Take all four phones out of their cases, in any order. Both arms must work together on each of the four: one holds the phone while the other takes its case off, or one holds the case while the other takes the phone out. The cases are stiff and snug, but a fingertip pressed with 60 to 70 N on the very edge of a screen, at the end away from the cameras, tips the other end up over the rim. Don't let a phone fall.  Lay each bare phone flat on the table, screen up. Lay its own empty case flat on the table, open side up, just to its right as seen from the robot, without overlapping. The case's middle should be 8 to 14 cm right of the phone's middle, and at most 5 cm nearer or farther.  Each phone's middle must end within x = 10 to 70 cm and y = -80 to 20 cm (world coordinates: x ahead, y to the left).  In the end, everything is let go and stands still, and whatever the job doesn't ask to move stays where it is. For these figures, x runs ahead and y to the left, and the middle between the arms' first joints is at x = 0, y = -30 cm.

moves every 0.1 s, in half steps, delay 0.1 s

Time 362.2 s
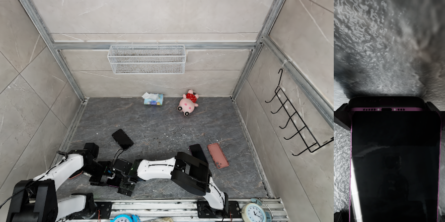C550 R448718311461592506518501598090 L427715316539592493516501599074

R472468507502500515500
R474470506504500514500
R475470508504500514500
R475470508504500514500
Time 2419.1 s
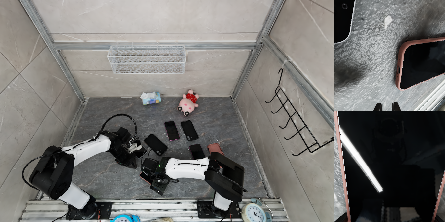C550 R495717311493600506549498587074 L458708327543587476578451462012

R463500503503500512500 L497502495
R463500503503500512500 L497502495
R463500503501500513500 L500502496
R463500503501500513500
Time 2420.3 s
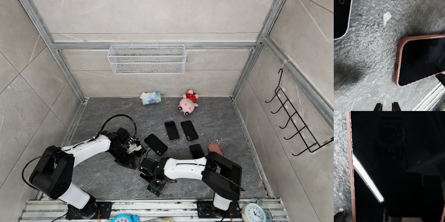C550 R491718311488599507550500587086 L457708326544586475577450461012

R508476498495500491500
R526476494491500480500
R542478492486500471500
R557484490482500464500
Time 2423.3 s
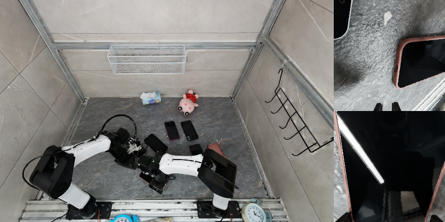C550 R496715310503600498549500587072 L457708326543586474577450462012

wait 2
R501488502
R499476503
R499476503
R497478502
R495480503
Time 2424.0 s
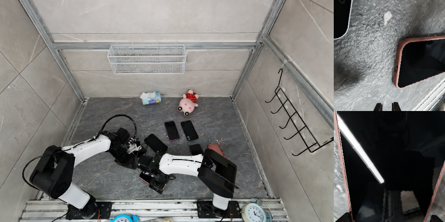C550 R496715310503600498549500587072 L457708326543586474577450462012

R497480502
R497480502
R495480503
R495482503
R495484503
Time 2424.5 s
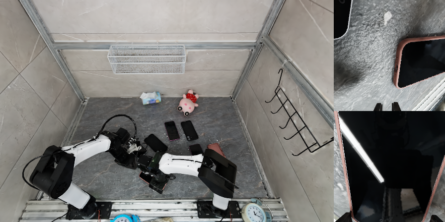C550 R495714310503600498549500587072 L457708326543586474577450462012

R498490501
R500494500
hold
hold
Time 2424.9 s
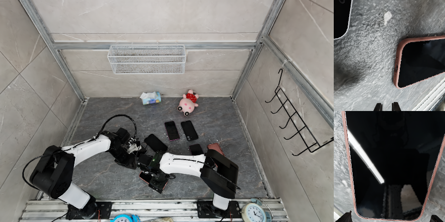C550 R495712310502600498549501587072 L457708326543586474577450462012

R496506498
R495512496
R495512496
R497516499
R501518497
R502520499
R503520498
R505520497
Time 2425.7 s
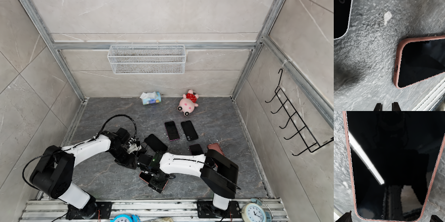C550 R495712310501600499549501587072 L457708326543586474577450462012

R507520496
R509520495
R507518496
R503512498
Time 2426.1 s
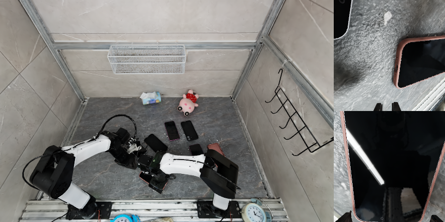C550 R495714310502600498549501587072 L457708326543586474577450462012

R502508499
R502506499
hold
hold
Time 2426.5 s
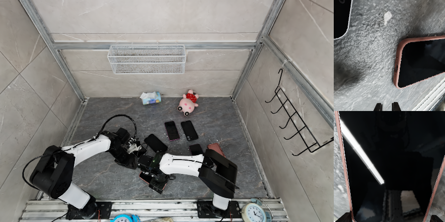C550 R495715310502600498550501587072 L457708326543586474577450462012

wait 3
R500500496
R497500495
R497500495
R497500495
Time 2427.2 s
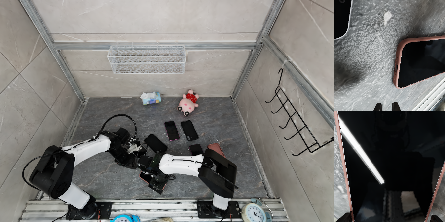C550 R495715310502600498550500587072 L457708326543586474577450462012

hold
hold
hold
hold
hold
R498498501
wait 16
R499500503
hold
hold
hold
hold
hold
hold
hold
hold
hold
hold
hold
hold
R503500501
hold
hold
hold
hold
hold
hold
hold
hold
hold
hold
hold
hold
hold
hold
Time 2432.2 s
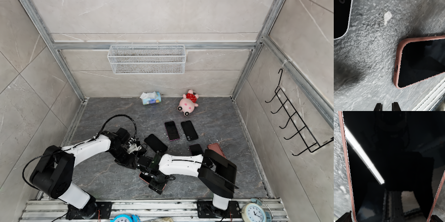C550 R495715309502600498549500587072 L457708326543586474577450462012

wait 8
R501498502
R501498502500502500500
hold
hold
hold
hold
R497500499
R496498498
R496498498
R496498498
hold
hold
hold
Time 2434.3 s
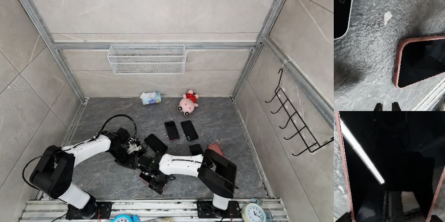C550 R495715310502600498550500587072 L457708326543586474577450462012

hold
hold
hold
hold
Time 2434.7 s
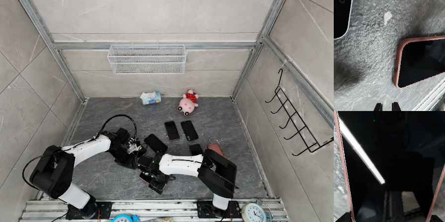C550 R495715309502600498550500586072 L457708326543586474577450462012

hold
hold
hold
R497500499
R496500498
R496500498
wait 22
R501500502
hold
hold
hold
hold
hold
hold
hold
hold
hold
hold
hold
hold
hold
hold
hold
hold
hold
R501500502
hold
hold
hold
hold
hold
hold
hold
hold
hold
hold
hold
hold
hold
hold
hold
hold
hold
R501500502500502500500
hold
hold
hold
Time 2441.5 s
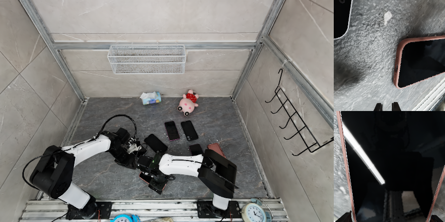C550 R495715310502600498550500586072 L457708326543586474577450462012

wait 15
R501500502
hold
hold
hold
hold
R500506500
R502512499
R502514499
R503514498
R510520497
R513524495499500494500
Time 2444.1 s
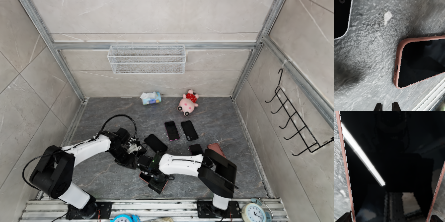C550 R494715310501600499551501586072 L457708326543586474577450462012

R515530494498500492500
R517532493498500492500
R518534492497500490500
R517534493497500490500
R517534493497500490500
R517534493498500492500
R517534493498500492500
R517534493498500492500
R517534493498500492500
R517534493498500492500
R517534493498500492500
R517530493498500492500
R515524494498500492500
R515520494497500495500
R513516495
R513512495
R511508496
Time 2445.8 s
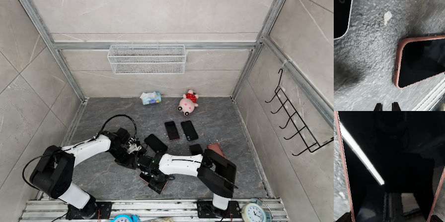C550 R494715310501600498551501586072 L457708326543586474577450462012

R511498496
R510488494
R507488496
R505490497
R505492497
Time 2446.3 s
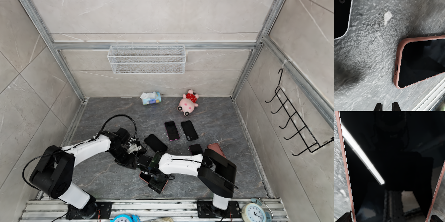C550 R494715310501600498551501586072 L457708326543586474577450462012

R507494496
R505496497
R503496498
R502496499
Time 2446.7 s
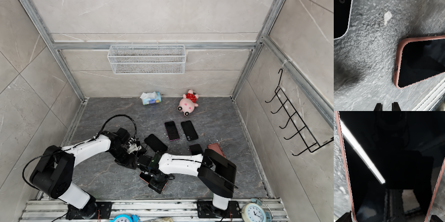C550 R495714310503600498551501586072 L457708326543586474577450462012

R500496500
R498496501
R498496501
hold
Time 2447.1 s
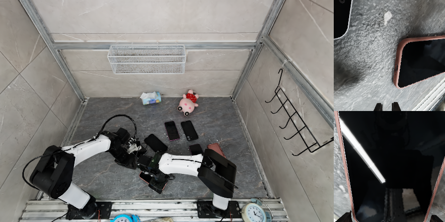C550 R495714310503600498551501586072 L457708326543586474577450462012

R498498497
R497498495
R498500497
R499504498
R499506498
R500506500
R500506500
R500506500
R500506500
R500506500
R500506500
R502506499
R503506498
R503504498
R503502498
hold
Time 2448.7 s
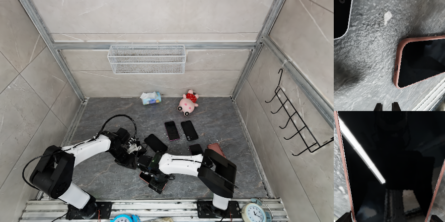C550 R495715310503600498551501586072 L457708326543586474577450462012

hold
R501502497
R498502497
R498502497
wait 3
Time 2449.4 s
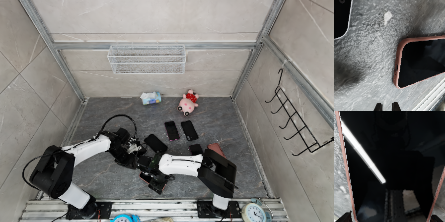C550 R495715309503600498551501586072 L457708326543586474577450462012

hold
hold
hold
hold
hold
hold
hold
R501500502
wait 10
R500500500501500502500
hold
hold
hold
hold
hold
hold
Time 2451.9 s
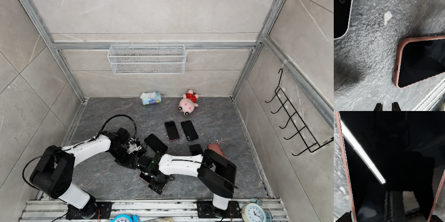C550 R495715309503600498551501586072 L457708326543586474577450462012

hold
hold
hold
hold
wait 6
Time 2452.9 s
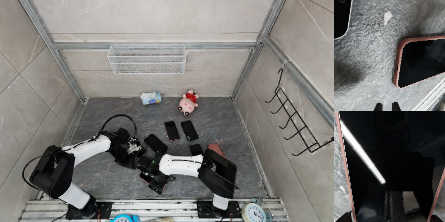C550 R495715309502600498551501586072 L457708326543586474577450462012

hold
hold
R498500501
R501500502
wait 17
R499500503500502500500
hold
hold
hold
hold
hold
hold
hold
hold
hold
hold
R500506500
R500512500
R500512500
R502514499
R507518496
R511524496499500494500
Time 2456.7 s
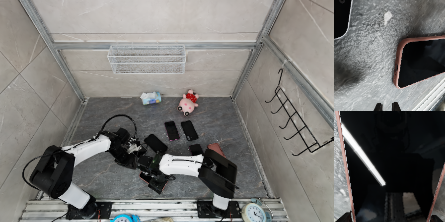C550 R494715310500600499551501586072 L457708326543586474577450462012

R513528495498500492500
R515532494497500490500
R515534494497500490500
R515534494497500490500
R515534494497500490500
R515534494497500490500
R515534494497500490500
R515534494497500490500
R515534494497500490500
R515534494497500490500
R515534494497500490500
R513530495498500492500
R513526495498500492500
R511522496498500492500
R511518496499500494500
R510514497
R508510498
R508498498
R507488496
R505488497
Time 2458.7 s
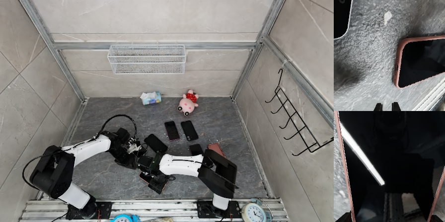C550 R494715310501600499551501586072 L457708326543586474577450462012

R503490498
R503494498
R502496499
R502496499
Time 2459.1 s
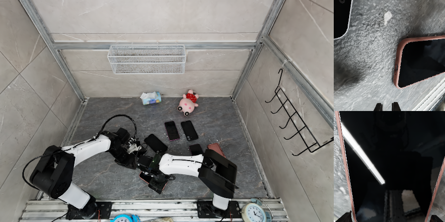C550 R495714310502600498551500586072 L457708326543586474577450462012

R500496500
hold
R498498497
R497500495
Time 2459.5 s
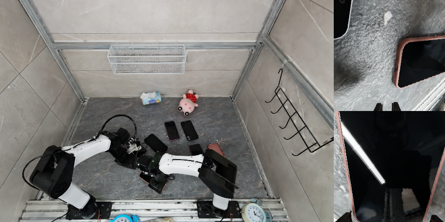C550 R495714310502600498552500586072 L457708326543586474577450462012

R498504497
R499508498
R499508498
R499510498
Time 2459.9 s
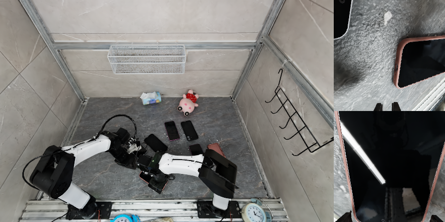C550 R495714310503600498552500585072 L457708326543586474577450462012

R499510498
R499510498
R499510498
R499510498
R501508497
R502508496
R505508497
R505508497
R505506497
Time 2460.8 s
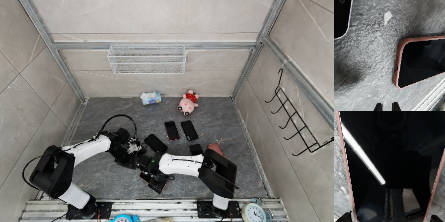C550 R495714310503600498552500585072 L457708326543586474577450462012

R503504498
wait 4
R496500500
R493500500
R493500500
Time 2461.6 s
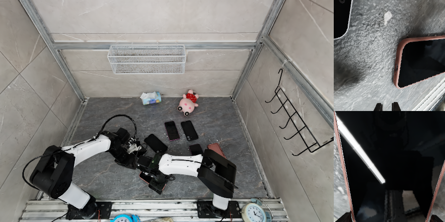C550 R495715309503600498552500586072 L457708326543586474577450462012

R491498501
R491496501
R491498501
R491498501
R489498502
R491496501
R494498501
